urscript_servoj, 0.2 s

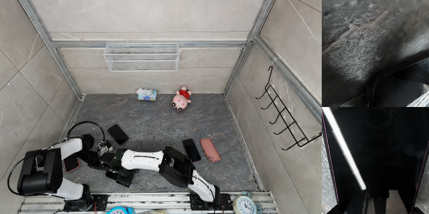R joints 75 128 100 -63 0 4, 115 104 25, -1 -1 -100, 94 -34 -1, 67. L joints 5 87 37 -55 30 28, 163 237 17, -18 -52 -84, -27 -79 55, 8. Camera -117 -57 888, 64 -1 -77, -1 -100 0
servoj([1.3018, 2.2295, 1.7486, -1.1070, -0.0025, 0.0624]) # right
rq_move(69) # right
servoj([0.0910, 1.5167, 0.6495, -0.9566, 0.5236, 0.4869]) # left
rq_move(233) # left

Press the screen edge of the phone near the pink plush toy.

servoj([1.3024, 2.2329, 1.7558, -1.1144, -0.0060, 0.0627]) # right
rq_move(74) # right
servoj([0.0787, 1.5544, 0.6118, -0.8340, 0.4818, 0.4940]) # left
rq_move(255) # left
